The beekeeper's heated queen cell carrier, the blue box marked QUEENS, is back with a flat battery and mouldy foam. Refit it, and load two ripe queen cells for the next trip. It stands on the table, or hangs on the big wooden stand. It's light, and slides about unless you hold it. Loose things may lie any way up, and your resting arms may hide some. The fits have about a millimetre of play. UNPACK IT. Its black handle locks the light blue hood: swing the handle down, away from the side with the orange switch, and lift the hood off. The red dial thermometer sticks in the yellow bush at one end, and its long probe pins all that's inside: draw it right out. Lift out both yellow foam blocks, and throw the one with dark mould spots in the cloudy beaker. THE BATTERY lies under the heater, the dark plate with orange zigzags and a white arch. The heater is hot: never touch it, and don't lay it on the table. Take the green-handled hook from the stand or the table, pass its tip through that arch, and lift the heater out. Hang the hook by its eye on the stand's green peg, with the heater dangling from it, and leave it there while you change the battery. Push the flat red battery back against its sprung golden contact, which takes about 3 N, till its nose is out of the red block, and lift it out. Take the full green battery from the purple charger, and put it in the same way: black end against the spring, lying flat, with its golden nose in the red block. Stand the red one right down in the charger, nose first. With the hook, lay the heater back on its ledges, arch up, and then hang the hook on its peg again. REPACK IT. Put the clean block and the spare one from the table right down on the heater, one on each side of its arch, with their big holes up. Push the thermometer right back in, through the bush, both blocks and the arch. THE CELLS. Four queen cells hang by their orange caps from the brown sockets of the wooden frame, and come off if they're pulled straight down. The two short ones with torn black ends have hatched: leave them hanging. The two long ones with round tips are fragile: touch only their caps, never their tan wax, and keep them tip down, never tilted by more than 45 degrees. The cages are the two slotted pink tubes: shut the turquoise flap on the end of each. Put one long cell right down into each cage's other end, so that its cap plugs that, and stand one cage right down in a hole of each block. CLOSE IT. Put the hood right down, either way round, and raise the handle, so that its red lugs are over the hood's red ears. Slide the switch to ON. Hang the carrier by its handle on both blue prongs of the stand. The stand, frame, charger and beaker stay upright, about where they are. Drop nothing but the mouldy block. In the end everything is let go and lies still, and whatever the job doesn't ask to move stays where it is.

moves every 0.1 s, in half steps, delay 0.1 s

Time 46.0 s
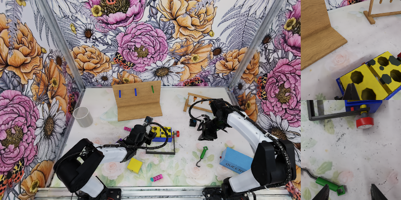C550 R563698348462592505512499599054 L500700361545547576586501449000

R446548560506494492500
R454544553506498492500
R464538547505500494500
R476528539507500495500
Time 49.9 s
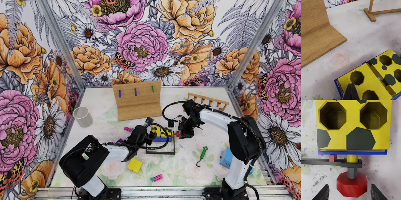C550 R541715358466594501503501600054 L501704362545547576586501449000

R486508506 L498534490498502499500
R492504507 L499538488496502500500
R496500507 L497530487
R499502506 L495530484495502502500
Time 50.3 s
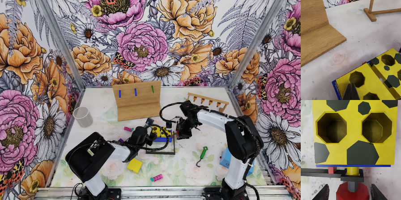C550 R539716358466594501504501600054 L502706363546545577586501448000

R500502504500500500495 L491530482492502503500
R500502504500500500495 L491530482491502505500
R500500504500500500494 L491530482491502505500
R497498505502500501494 L491530482491500505500
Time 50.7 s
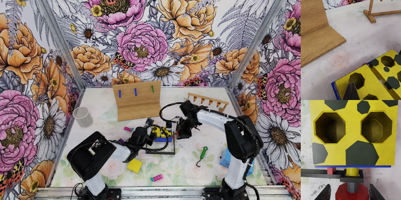C550 R539717358466594500504501600049 L502706363546544577586501448000

R499496506502500501494 L491528482491500505500
R497496505502500501494 L492528485490500506500
R498496504502500501494 L491528487490500506500
R498496504502500501494 L493528488490500506500
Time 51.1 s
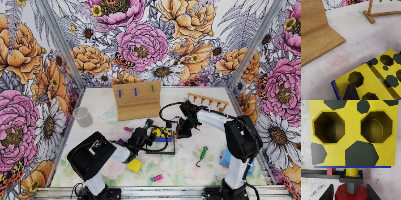C550 R539717358466594501504501600041 L502706363547543577586500448000

R498496504500500500494 L492528489490500506500
R499496502500500500494 L492526489490500506500
R499496502500500500494 L492524489490500506500
R498498499500500500495 L494524490492500507500
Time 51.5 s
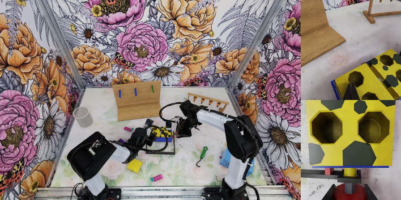C550 R539717358467594501504500600036 L502706363547543577586500448000

R499498502500500500495 L494522490492502507500
R513498500502498501507 L494522490492500507500
R527498500 L494522490492502507500
R543498499502496501500 L494522490493502505500
R555500493500494500500 L494522490493502505500
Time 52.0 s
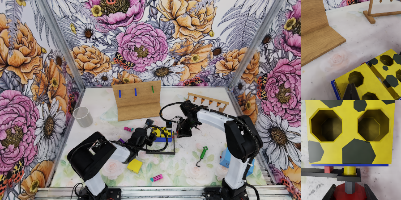C550 R540717359467594501503501600036 L502706363547543577586500448000

R572500491 L494522490493502505500
R585498491 L494522490493502505500
R595498489504496497500 L494522490492502507500
R595498489504496497500 L494522490492500507500
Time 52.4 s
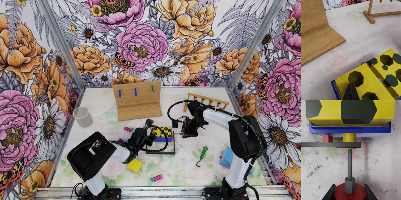C550 R549717359465594499503502600036 L502706363547543577586500448000

R591498487504494497500 L494522490492500507500
R587496487505492498500 L493522492492500507500
R562496488505492498500 L493522492493502505500
R554494486504492497500 L494522490492502507500
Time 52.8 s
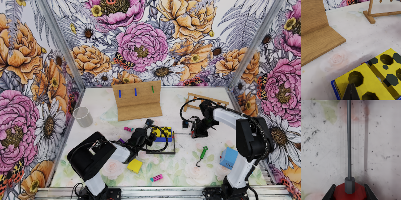C550 R563718358465594499504502600036 L502706363547543577586500449000

R549494486504494497500 L494522490492502507500
R550494485 L494522490493502505500
R542494483 L494522490493502505500
R535494484 L494522490492502507500
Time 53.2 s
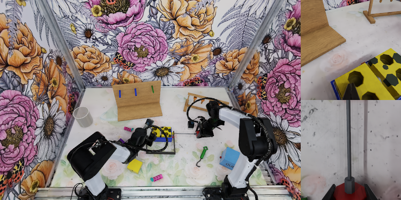C550 R570718359465594500503501600036 L502706363547543577586500449000

R530494484501498498500 L493522492492502507500
R529494483 L493522492492502507500
R526494484499500497500 L494522490492502507500
R524494483 L494522490492502507500
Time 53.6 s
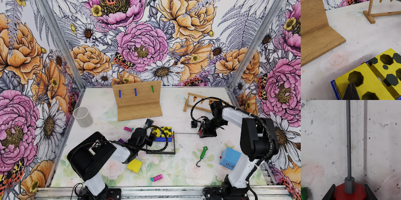C550 R574718359465594501504500600036 L502706363547543577586500449000

R524494483498500499500 L494522490493502505500
R524494483 L494522490493502505500
R520494483 L494522490492502507500
R511494483 L493522492492502507500
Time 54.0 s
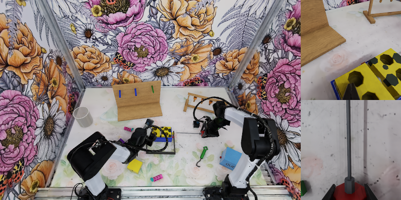C550 R577718359466594502505500600036 L502706363547543577586500449000

R506494483 L494522490492502507500
R503494484 L494522490492502507500
R503494484 L494522490493502505500
R503494484 L494522490493502505500
